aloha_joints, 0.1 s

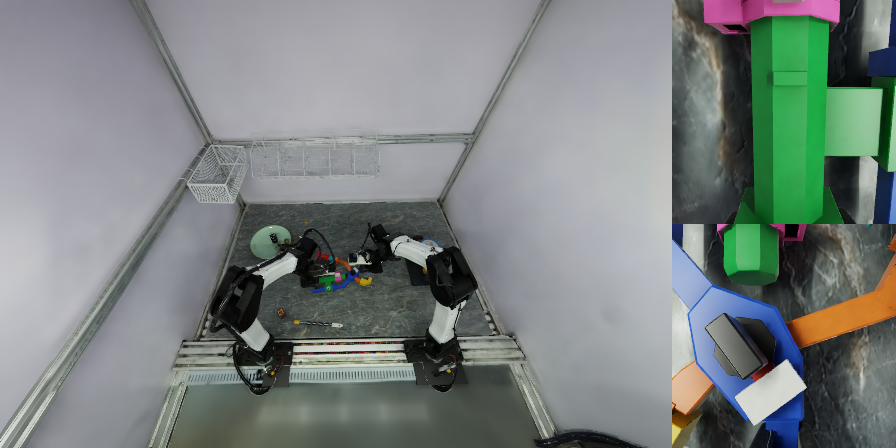R joints 25 108 70 -42 -28 -68, 305 -74 43, -5 50 -87, 100 9 -1, 13. L joints -26 96 56 -40 13 54, 263 131 31, 3 -28 -96, -99 -14 1, 39. Camera -108 38 889, 62 0 -78, -2 -100 -1
[-0.455, 1.670, 0.978, -0.699, 0.223, 0.951, 0.41, 0.431, 1.887, 1.228, -0.741, -0.495, -1.194, 0.14]

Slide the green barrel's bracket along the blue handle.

[-0.470, 1.687, 0.987, -0.679, 0.224, 0.935, 0.00, 0.430, 1.888, 1.228, -0.741, -0.495, -1.194, 0.00]
